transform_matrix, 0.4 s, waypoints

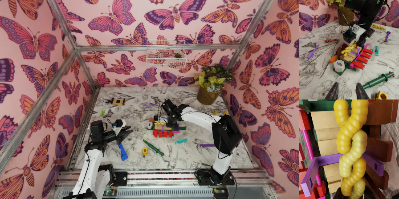R 324 -65 73, 26 9 -96, 96 -11 25, 25. L 225 186 184, 48 -84 -27, -87 -50 0, 28. Camera -120 61 885, 63 1 -78, -1 -100 -2
right matrix: 0.086 0.963 0.257 0.324 0.989 -0.113 0.093 -0.065 0.119 0.246 -0.962 0.073; gripper: 0.025
left matrix: 0.138 -0.868 0.476 0.225 -0.236 -0.496 -0.836 0.186 0.962 0.003 -0.273 0.184; gripper: 0.028

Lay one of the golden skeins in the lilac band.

right matrix: 0.134 0.958 0.255 0.327 0.984 -0.159 0.080 -0.065 0.117 0.241 -0.964 0.058; gripper: 0.000
left gripper: 0.027
